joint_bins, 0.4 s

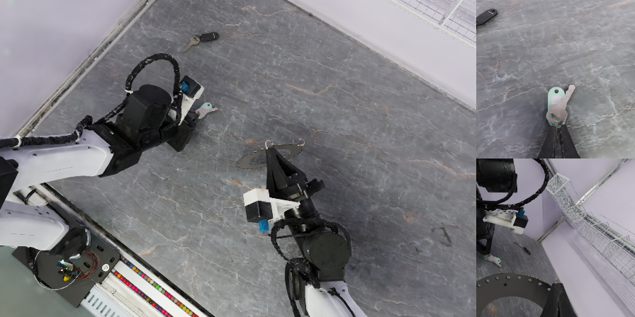R joints 39 118 45 83 -22 -43, 346 60 170, 47 87 16, 54 -43 72, 2. L joints -4 88 28 17 1 1, 358 271 27, 71 -8 -70, -11 -99 0, 4. Camera 169 7 769, 22 16 -96, 58 -81 0

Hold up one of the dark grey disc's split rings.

128 128 128 128 128 128 0 128 135 157 80 127 128 11
